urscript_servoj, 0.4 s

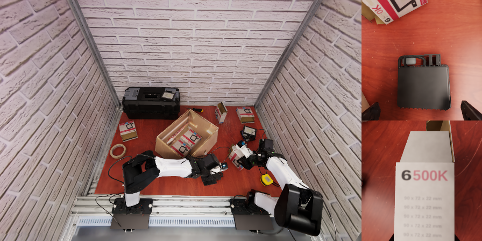R joints -14 65 33 -38 -22 -45, 236 -304 72, 39 27 -88, 56 -83 -1, 38. L joints -69 105 63 -12 -2 16, 166 -117 71, 24 -54 -81, -97 -15 -18, 92. Camera -128 71 893, 63 -1 -78, 0 -100 2
servoj([-0.2473, 1.1392, 0.5784, -0.6662, -0.3777, -0.7932]) # right
rq_move(152) # right
servoj([-1.2000, 1.8273, 1.1020, -0.2124, -0.0416, 0.2811]) # left
rq_move(2) # left

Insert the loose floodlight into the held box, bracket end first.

rq_move(159) # right
servoj([-1.2022, 1.8730, 1.0623, -0.1514, -0.0506, 0.2744]) # left
rq_move(0) # left
